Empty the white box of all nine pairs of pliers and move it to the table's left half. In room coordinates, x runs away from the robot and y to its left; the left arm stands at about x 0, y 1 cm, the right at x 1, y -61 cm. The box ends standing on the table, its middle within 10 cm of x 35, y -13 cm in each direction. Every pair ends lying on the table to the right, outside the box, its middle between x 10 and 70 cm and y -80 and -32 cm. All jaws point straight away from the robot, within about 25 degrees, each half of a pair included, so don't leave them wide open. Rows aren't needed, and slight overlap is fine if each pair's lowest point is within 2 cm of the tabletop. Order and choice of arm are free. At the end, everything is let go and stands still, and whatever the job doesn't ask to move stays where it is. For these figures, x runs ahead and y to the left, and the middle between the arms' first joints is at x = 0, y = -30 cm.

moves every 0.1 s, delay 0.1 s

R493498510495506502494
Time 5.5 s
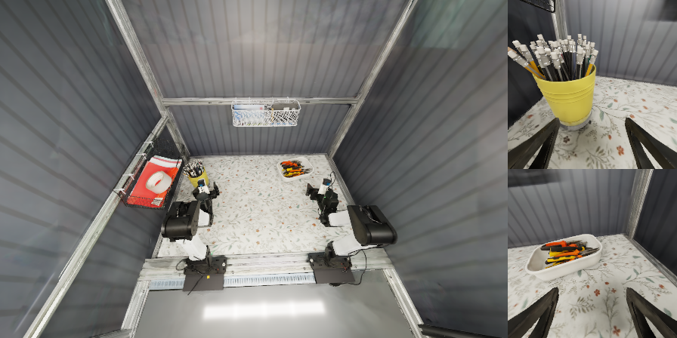C550 R596693383505526596599510492089 L428692386475515596597495526089

R487495520490512505494
R482492528486517507491
R486492528483521508494
R492502522479525507491
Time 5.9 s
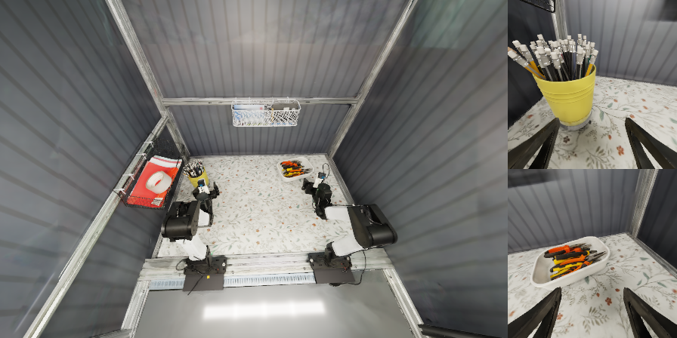C550 R589688392509532594598514486080 L428692386475515596597495526089

R493511518475526507493
R493518516473526506490
R493520514472525506494
R493518512473525506491
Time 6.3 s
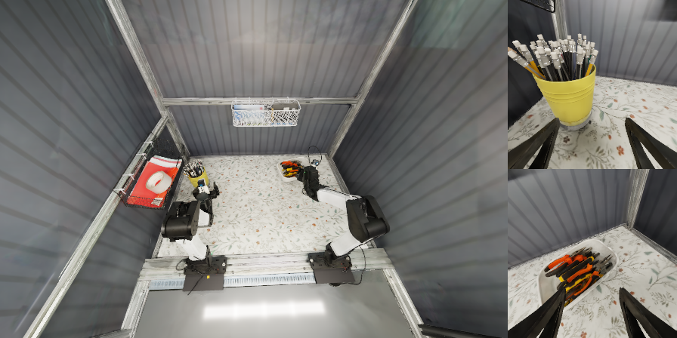C550 R582683404523548585591519464069 L428692386475515596597495526089

R492515510474525505494
R490513508474525505491
R490513506474524504494
R492513502474523504491
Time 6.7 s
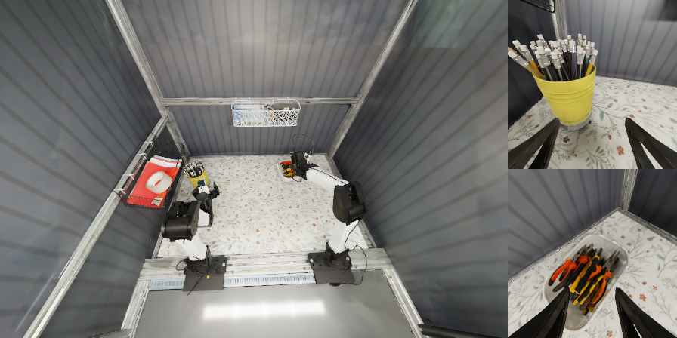C550 R575682415533565568580520443058 L428692386475515596597495526089

R496514495475520502493
R499514489477517500500
R502515481480512498500
R501514481486510499494
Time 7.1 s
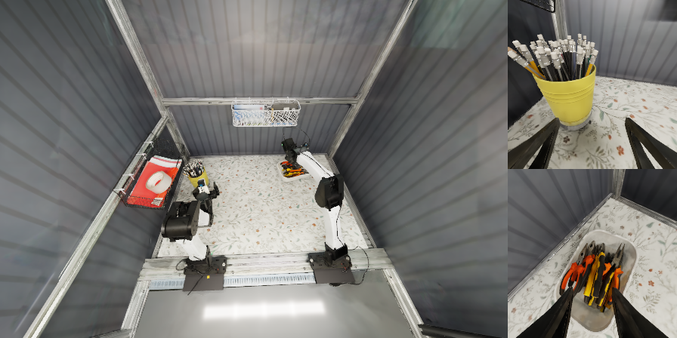C550 R571681423538576552567516428050 L428692386475515596597495526089

R500512483490508500494
R497509491494507502500
R496507496497506502500
R495508497497505502500
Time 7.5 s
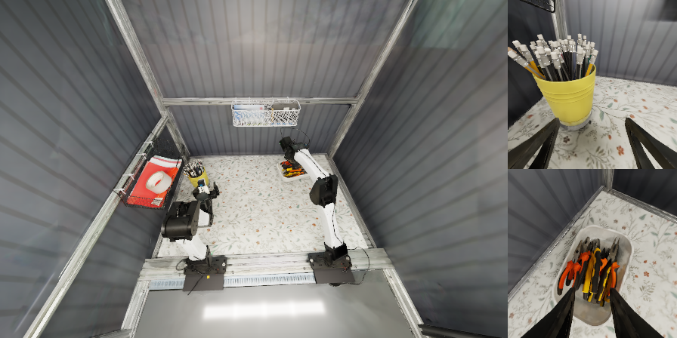C550 R570682422540580545561514422045 L428692386475515596597495526089

R495508497497505502500
R494508498497505502500
R496509496497504501500
R498510493496503499500
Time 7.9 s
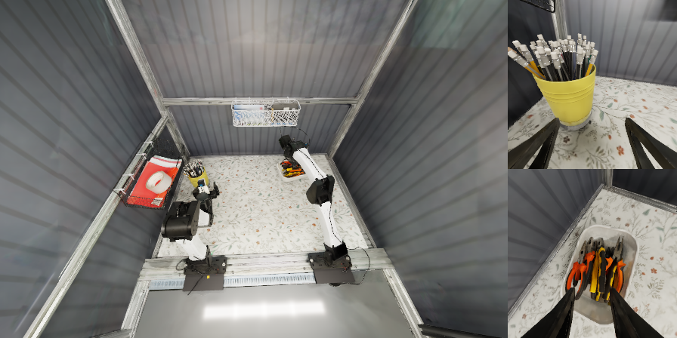C550 R568681424538580546556519420045 L428692386475515596597495526089

R499510490494501498500
R499510491495501498500
R499509493495500498500
R500510493495500497500
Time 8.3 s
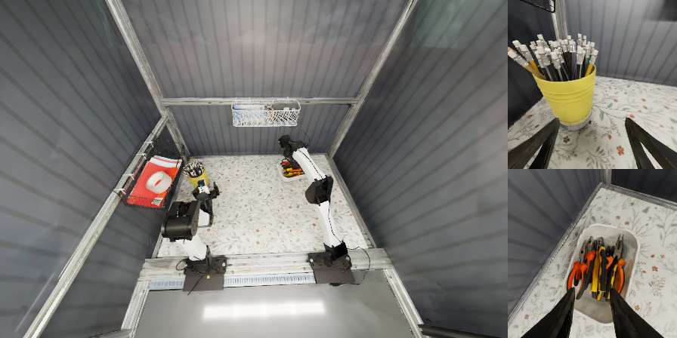C550 R568681424538581545555520419045 L428692386475515596597495526089

R500509494495500497500
R500506496497500498500
R501501498
R502497499
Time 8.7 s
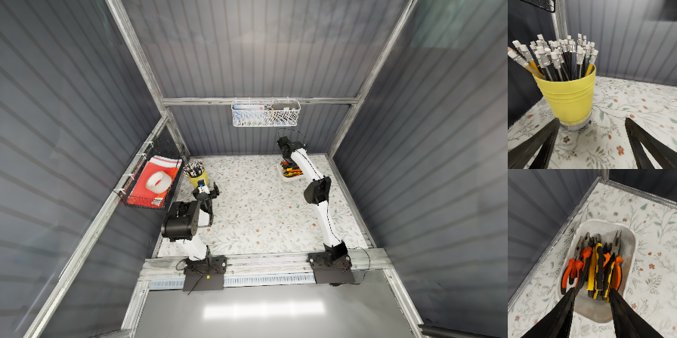C550 R567684423540582542555515418045 L428692386475515596597495526089

R502497499
R502497499
R502497500
R502494501
R501490502503501500500
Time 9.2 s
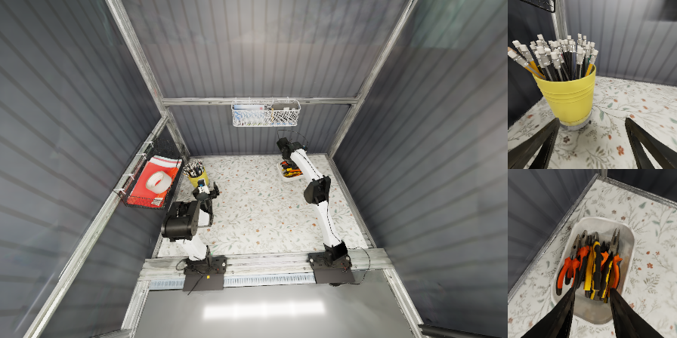C550 R568686422540582540555512418045 L428692386475515596597495526089

R501490502503500500500
R501491502
R501494501
R500495501
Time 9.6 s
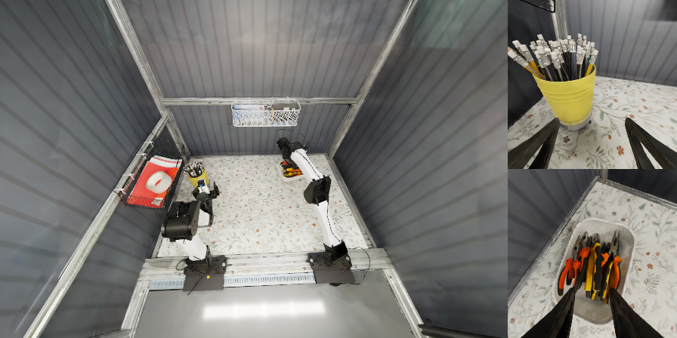C550 R568685422541582540555513418045 L428692386475515596597495526089

R500495501
R500496501
R500498500
hold
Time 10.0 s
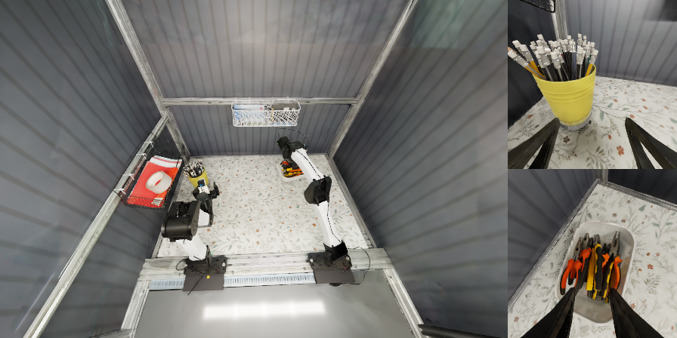C550 R568683422540581542555515418045 L428692386475515596597495526089

R500502500
R500502501
hold
R494506510501497506491
R489510518503495510491
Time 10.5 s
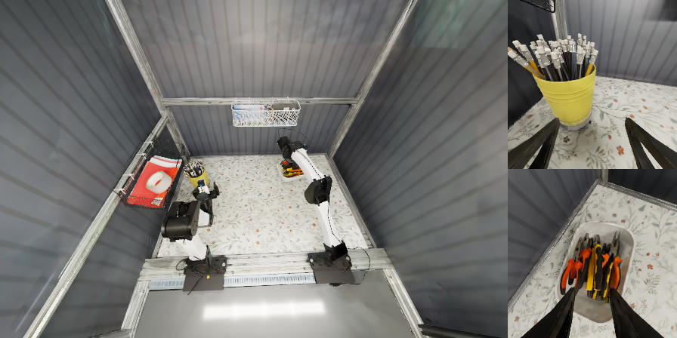C550 R568683422540581542555515418043 L428692386475515596597495526089

R484512523504493513495
R486513518502494511500
R487514516501494511490
R488515514500494510490
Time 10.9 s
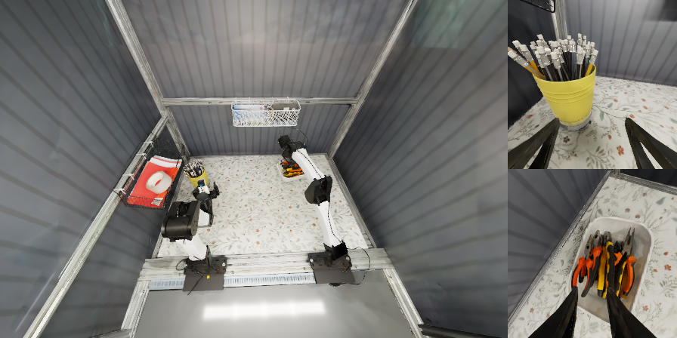C550 R565684427532582547557524421035 L428692386475515596597495526089

R487516514500494510495
R488517513499494509500
R489519512499495508500
R490520512499495507500
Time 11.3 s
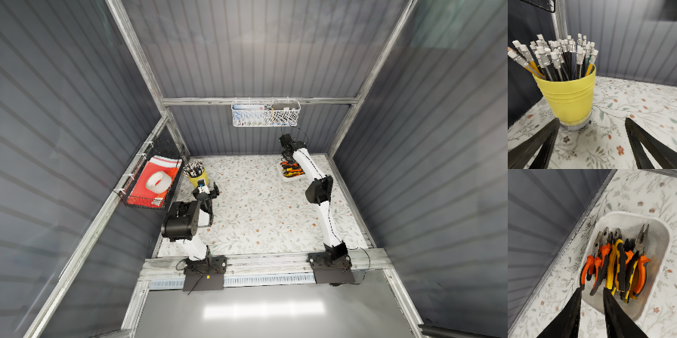C550 R562683430523583551558530424027 L428692386475515596597495526089

R490521512499495507500
R490523512498495507500
R492524509497496505500
R493524507497497504500
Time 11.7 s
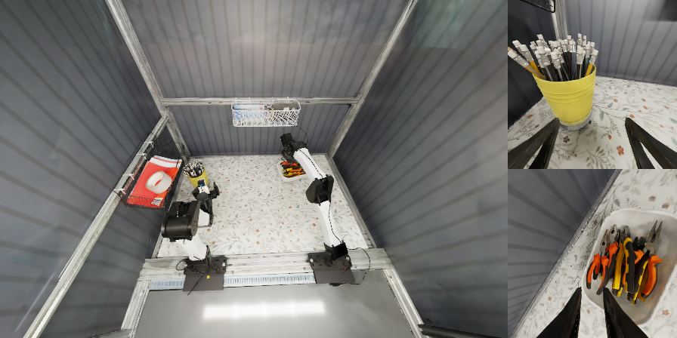C550 R561683432518583553558535426027 L428692386475515596597495526089

R494522505497497503500
R495521504497497502500
R496522503496498502500
R496519503496498502500
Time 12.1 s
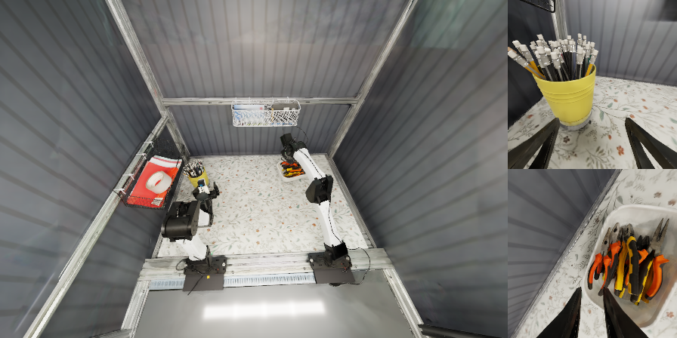C550 R560684433516583553558536427027 L428692386475515596597495526089

R497517503497498502500
R499514501497499501500
R500508499
hold
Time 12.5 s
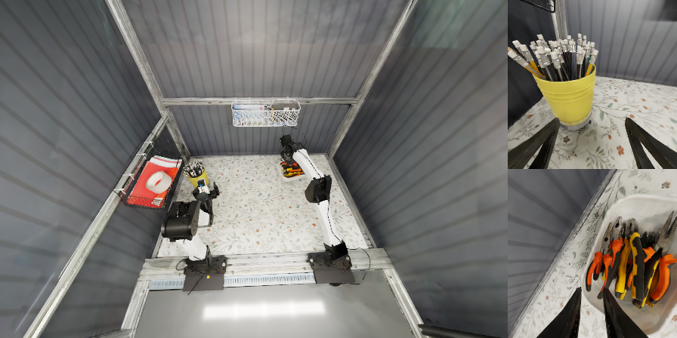C550 R559689434514585551558535427027 L428692386475515596597495526089

hold
hold
R500497500
R500497499
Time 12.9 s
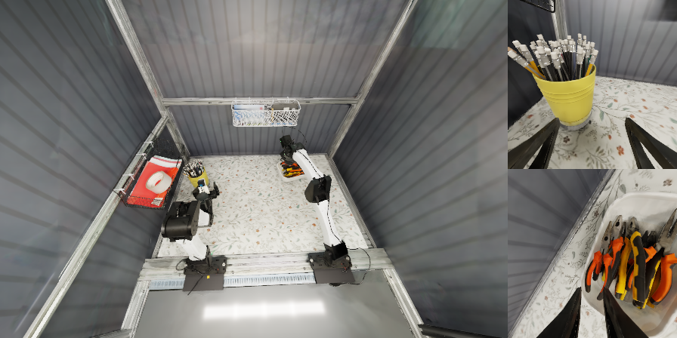C550 R559689434514585551558535427027 L428692386475515596597495526089

hold
R501501498
R501501498
R501501498
hold
